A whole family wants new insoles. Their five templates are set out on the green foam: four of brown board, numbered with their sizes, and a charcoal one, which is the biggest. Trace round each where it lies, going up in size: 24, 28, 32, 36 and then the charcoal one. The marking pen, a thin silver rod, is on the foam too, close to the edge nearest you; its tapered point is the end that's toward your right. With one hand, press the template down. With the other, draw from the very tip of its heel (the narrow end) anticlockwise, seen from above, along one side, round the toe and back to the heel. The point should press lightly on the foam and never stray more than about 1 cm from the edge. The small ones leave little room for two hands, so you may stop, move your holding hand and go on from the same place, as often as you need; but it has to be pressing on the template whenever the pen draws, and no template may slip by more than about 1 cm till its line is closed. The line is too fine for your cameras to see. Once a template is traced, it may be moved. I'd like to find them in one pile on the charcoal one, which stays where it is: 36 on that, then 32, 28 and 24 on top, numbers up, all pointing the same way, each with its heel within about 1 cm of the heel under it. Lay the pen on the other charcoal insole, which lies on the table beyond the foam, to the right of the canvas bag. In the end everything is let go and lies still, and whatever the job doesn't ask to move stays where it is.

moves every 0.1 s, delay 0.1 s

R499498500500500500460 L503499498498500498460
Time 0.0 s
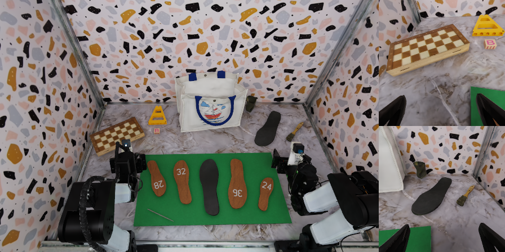C550 R602692375510519598599494491092 L435702376473545585596513524091

R499496500499500500460 L505498497496501496460
R496493502497498499460 L510495490493500490460
R493490504495497498477 L513491486492499486478
R487491508490494496487 L519488479490497479487
R481496509485492494500 L525492472486495474500
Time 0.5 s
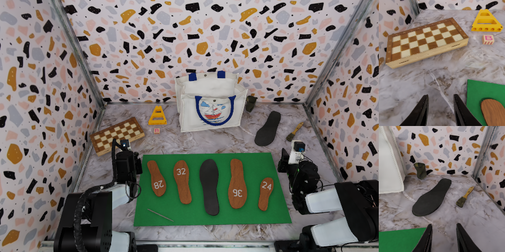C550 R601688376509520598599493492030 L438700371476553581597505525031

R476503508478489493500 L530497463481493470500
R472510505474488491500 L533500457478491468500
R469514502469485490500 L534503449474486467500
R466516500467484489500 L535505442471482467500
R464516496465481488500 L536508433465475468500
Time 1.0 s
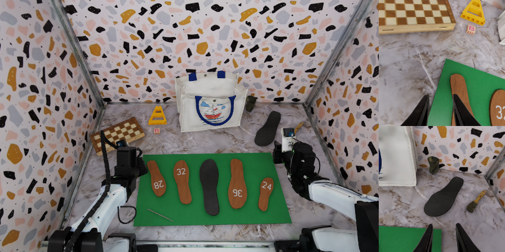C550 R592684381500539592599485507030 L448695361491572569591478534030

R461518493463480487500 L536512426460469469500
R460523487460478486500 L536513419457462474500
R459524482458476485500 L535514415455456479500
R459523476458475486500 L531522418457458488500
R460521471457474486500 L524529424461460495500
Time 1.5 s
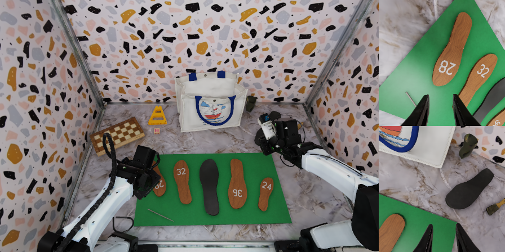C550 R576683385487572569590480538030 L466698338504595531565474572030

R464521466458475487500 L516533444472471500500
R468521463459476488500 L511534462481481503500
R476520461464479489500 L502526475488488503500
R481518462468482491500 L499516486494492502500
R489515466474486493500 L497506492497495501500
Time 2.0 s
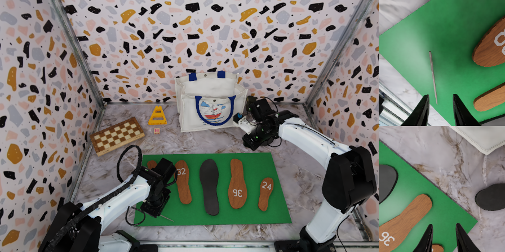C550 R560688380485595526571492570030 L473710322501600503542497590030

R493513472480489495500 L497503493498497501500
R497509478486493497500 L497501493497498502500
R498505482490495498500 L496501492497499502500
R498502487493497499500 L496501492497499502500
R497501490495498500500 L496501492497499502500
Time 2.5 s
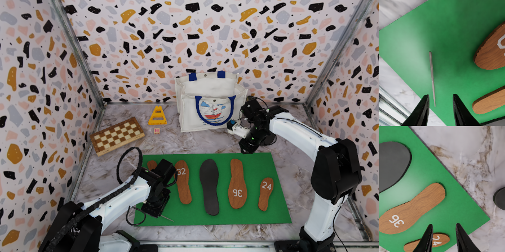C550 R559691376487598512566499575030 L473711322502600504540496591030

R497501492495498500500 L496501492497499502500
R497501492495498500500 L496501492497500502500
R497501493496498500500 L497500494497500502500
R499501495497499500500 L498500496
R500501497 L499500498
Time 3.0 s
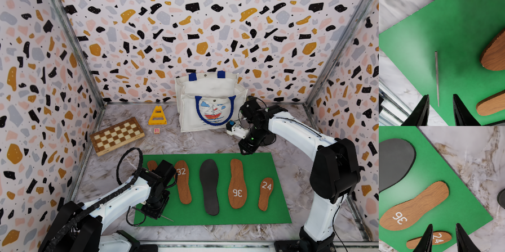C550 R558691374487599509565502576030 L472711320500600501540499592030

hold
hold
hold
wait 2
L500506504502501499494
L500512507503502498494
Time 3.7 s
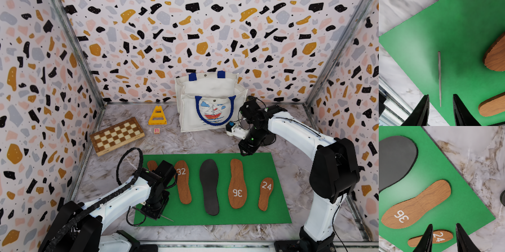C550 R558691373487599507564503576030 L472711320500600500540500592029

L500518507503501499500
L500522506
L500518506
L500514506503501499500
L501510506502500499500
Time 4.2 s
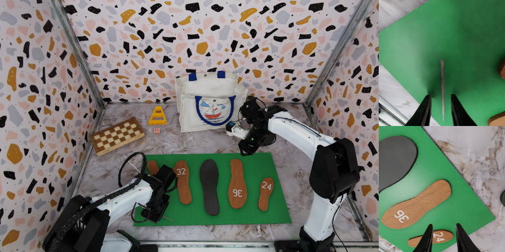C550 R558691373487599507564503577030 L472718319499600500541501591025

L501510504
L500507502
L500506502
L499506502501500500475
L499506502501500500475
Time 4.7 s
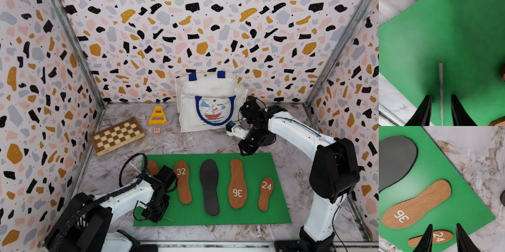C550 R558691373487599507564503577030 L472719319499600500541500591017

L499506501501500500491
L498506500
L498506500
L498506500
L497496499
L496486499
L497480499499500501498
L498474499498499501498
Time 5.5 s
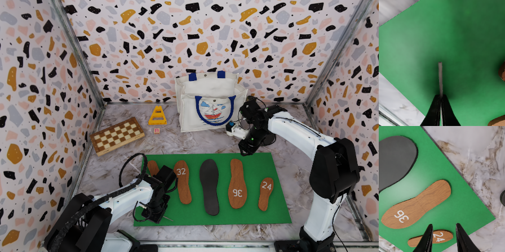C550 R558691373487599507564503577030 L472718319499600500541500591003

L509473512500498500498
L518475522501497499498
L531480536502495499498
L541484544501494500498
L546488549501494500498
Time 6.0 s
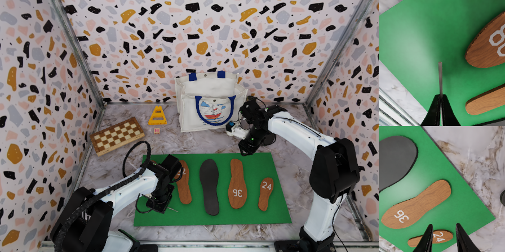C550 R558691373487599507564503577030 L478711327499600500538501592003

L548490550501494500498
L545493548501494500498
L543495544500495500498
L539499540501495499498
L537501538503496498498
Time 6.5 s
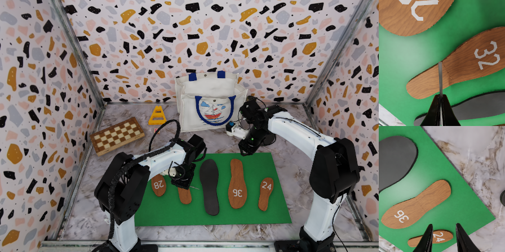C550 R558691373487599507564503577030 L500709350500600501533499594003

L525507525502497499498
L515513515
L506514506500499501498
L503514504
L501511502
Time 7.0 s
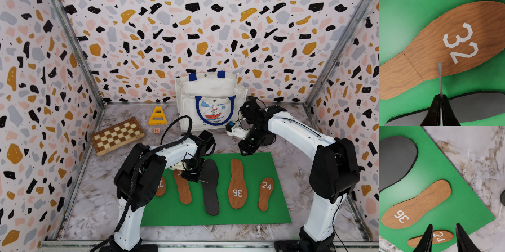C550 R558691373487599507564503577030 L505714355500600501531499595003

L500510501500500500498
L500507501
L501504502
L501502502
L501502502
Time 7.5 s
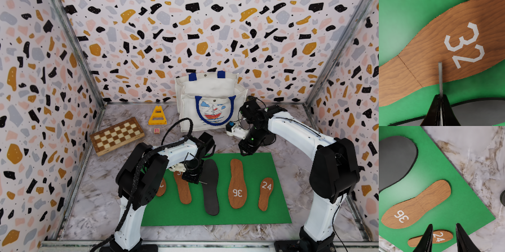C550 R558691373487599507564503577030 L505717355500600500531500595003

L501502502
L500502501
L500501501
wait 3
L500502501
L500504501
L500504500500500500514
L500502500500500500510
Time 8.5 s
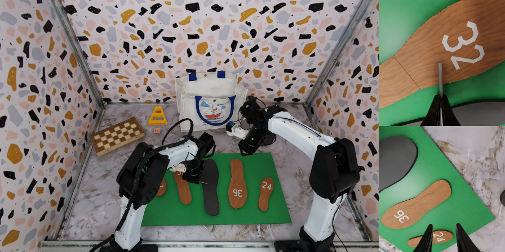C550 R558691373487599507564503577030 L506718355500600501531500595004

L500502500500500500507
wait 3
L499494499
L499486499
L496467498500505499500
L493448499500510498500
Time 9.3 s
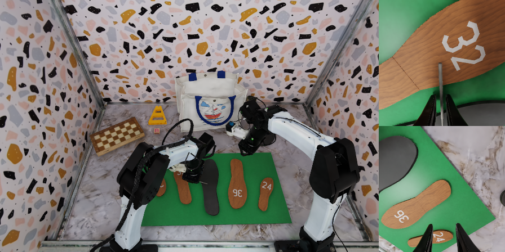C550 R558691373487599507564503577030 L505718355499600500531500595013

R495501498500499499494 L487429506504528491500
R490502496499498497494 L479418512508543484500
R473505491498495496500 L468423521518555482500
R457508486497492495500 L464433528526562481500
R439513476496488494500 L464449527532565486500
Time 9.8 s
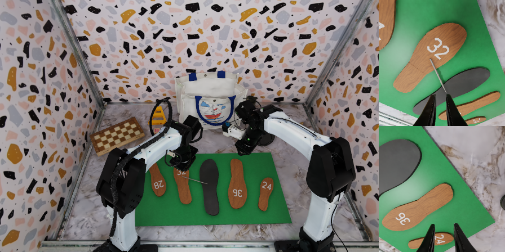C550 R553692373489599507561501579025 L497696360513599507562486577013

R430516471495486493500 L465461527537565490500
R426520468496485493500 L466468526542563496495
R427524467496486492500 L467468528546561499495
R437527470497488493500 L467469528550557504490
R444529474498489495500 L468469529552553507493
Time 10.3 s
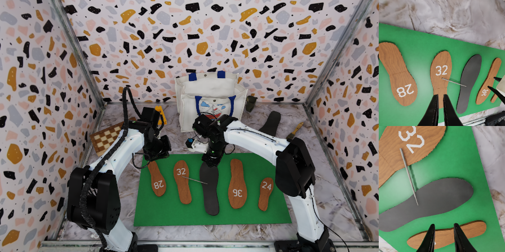C550 R520699363493600503540500591025 L478687367533591526592463513003

R461529480499493496500 L471474525548546510500
R471529486499495498500 L474476524545540511500
R488523491499498497500 L480480520538532510500
R497518494498499497500 L484483517531525509500
R502510496 L493483514524517505500
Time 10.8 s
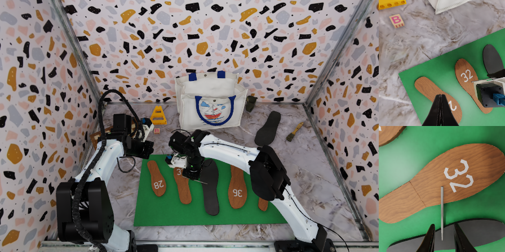C550 R505711356497600500530501595025 L463687372540581543588478459000

R502506497 L498483511518511502500
R502504497 L502481509514508500500
R502504497 L502479508512505499500
R502504497 L502479508511504499500
R502504497 L502479508511503499500
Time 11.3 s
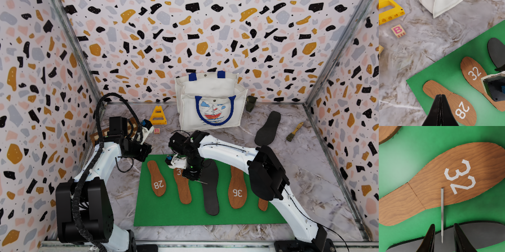C550 R505711356497600500530501595025 L462688373542579546584485448000

R502504497 L502479508510502499500
R502504497 L502479508510502498500
R502504497 L501482507509502498500
R502504497 L501488505506502499500
R502503498 L501495503503501500500
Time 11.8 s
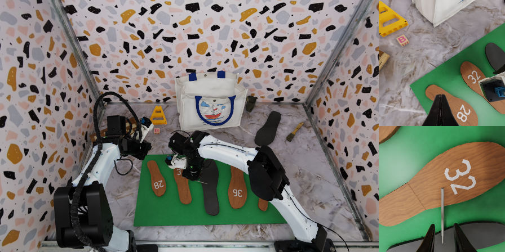C550 R505712356498600499530501595025 L462684374544574551583489446000

R502502498 L501499501
hold
hold
hold
hold
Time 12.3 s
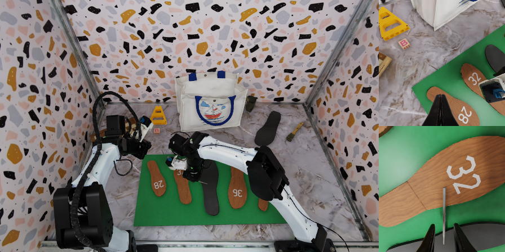C550 R505713355499600499530501595025 L462683375544573552583489445000

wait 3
R498502501
R497505502501500501500
R497509503501500501495
R497512502501500501495
R498511502501500501492
R498511502501500500494
R498508502501500500494
R498506502
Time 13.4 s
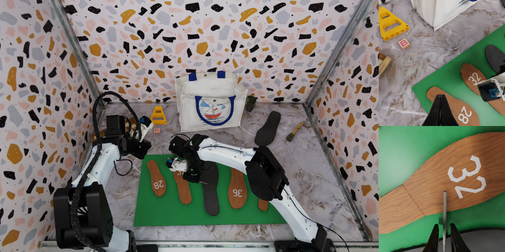C550 R505716355499600499530501595015 L462683375544573552583489445000

R498505502
R499504501
R499503501
R499503501
R499503501
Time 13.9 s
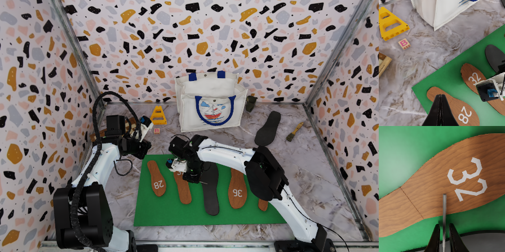C550 R505717355499600500530500595013 L462683375544573552583489445000

R499502501
hold
hold
hold
hold
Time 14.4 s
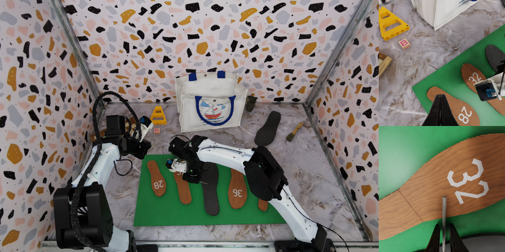C550 R505717355499600500530500595013 L462683375544574552583489445000

R500499501500500500487
R500499500500500500487
R506487495496499501500 L507502497494500498500
R513474489492497501500 L515504494489499497500
R523460479486494502500 L535506488482502495500
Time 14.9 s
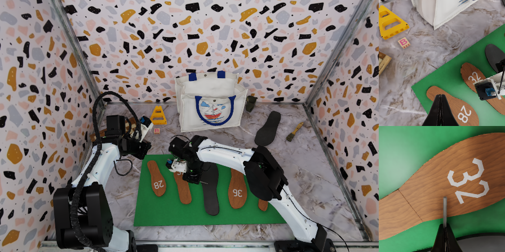C550 R505717355500600499530501595003 L462683374544574551583488446000

R529446470481490505498 L553510482476505493500
R535440467479485515498 L574517476470509493500
R538442464478481524498 L585519472467510493500
R542453462482477533498 L593519474469513493500
R540461464487475539498 L596518475473514493500
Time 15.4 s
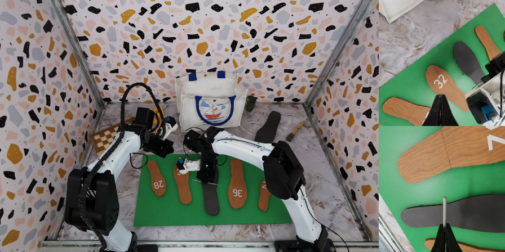C550 R521704344490596474515528595003 L493685368554582519572467439000

R536467467495474545498 L598518481480515492500
R531468472502475550498 L601517486486515490500
R527469477509478551498 L602518488491514489500
R526469480514482551498 L602518491494512487500
R525471484520487550498 L602519491497512486500
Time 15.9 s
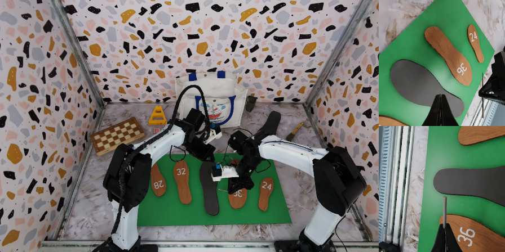C550 R540698332458583463483533593003 L529691362561579495555452431000

R526472485523490549498 L602520491500512485500
R526476488525495544498 L599522491502512485500
R525479490525499541498 L595524490502513485500
R522489491519503532498 L582526491503512486500
R519496493514505526498 L570527492503510488500
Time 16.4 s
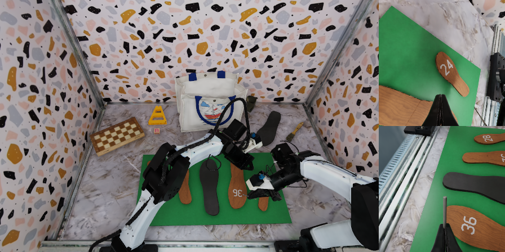C550 R556695327424562479475501597003 L568700357571569485534448422000

R512505492507504516498 L549532492500508492500
R509512491501503509498 L537535493499506494500
R503511490498501505498 L521528495498504496500
R500507490497500504498 L512519496498503497500
R499500494499500504498 L507510498498502497500
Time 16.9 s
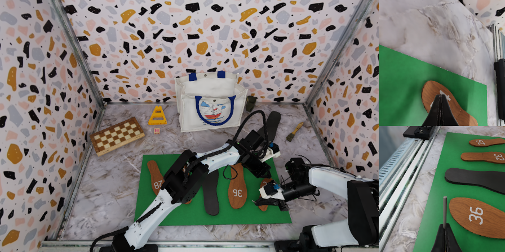C550 R562701323417553485480497598003 L584709353574564480523448418000

R498497496500500504498 L507506500499502497500
R498495497500501504498 L506507499498502498500
R498495497500501504498 L505508499
R498494497500501504498 L503511498
R498494497500501504498 L501510497
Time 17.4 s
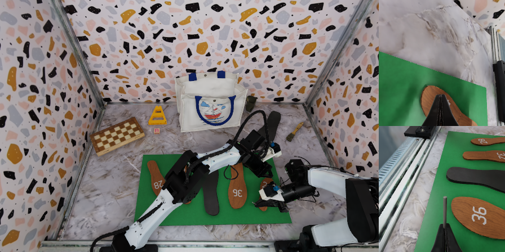C550 R562702322417553484480498598003 L586709353575563479521447418000

R498494498500501504498 L501505498
R499494498500501503498
R499495499 L501497501
R500497498 L501498501
R500498498
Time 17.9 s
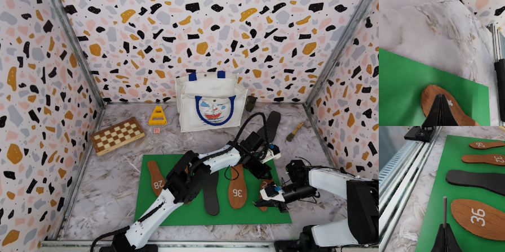C550 R561701322415551485481496598003 L586712353575562477521445419000

hold
hold
hold
hold
hold
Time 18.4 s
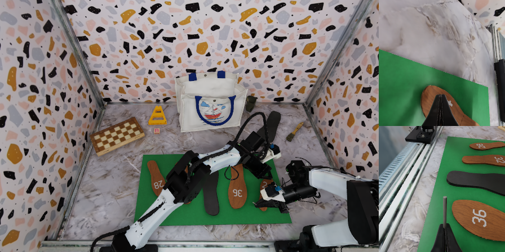C550 R561701322415550485481497598003 L586711353575562477521445419000

R500502501 L498504500
R500504500 L497509500501499501500
R501506500 L497513499
R501507500499500499498 L495518498499499503500
R501508501 L494519499499498504500
R501509502 L493520499499498505500
R502510501 L487532496497497509500
